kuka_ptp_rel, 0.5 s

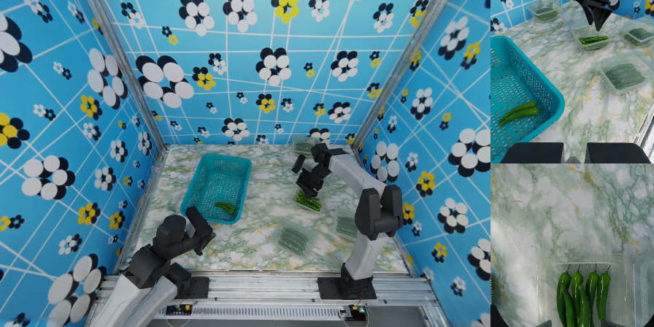R joints 10 109 90 -63 -18 -50, 357 -223 95, 8 33 -94, 88 -46 -8, 55. L joints -30 23 38 -48 17 11, 132 181 174, 55 -66 -52, -77 -64 -1, 0. Camera -123 60 875, 64 1 -77, 0 -100 -1

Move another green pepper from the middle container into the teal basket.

R: PTP_REL {A1 -1.86, A2 -1.07, A3 -3.29, A4 1.56, A5 0.28, A6 -1.46}
R: GRIP(54.8)
